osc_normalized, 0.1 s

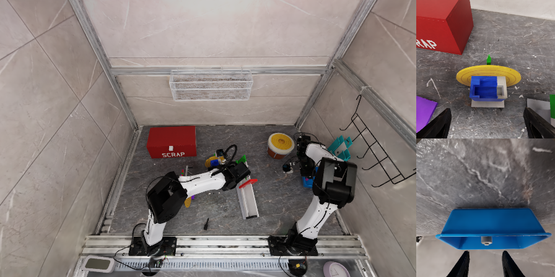R 325 -480 70, -11 -50 -86, 97 -23 1, 40. L 336 9 124, 76 21 -62, 26 -97 -1, 87. Camera -116 60 901, 64 0 -77, 0 -100 0

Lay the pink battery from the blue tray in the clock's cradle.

[-0.007, -0.001, -0.022, 0.009, 0.008, -0.001, 0.15, 0.000, 0.000, 0.000, 0.000, 0.000, 0.000, -0.85]
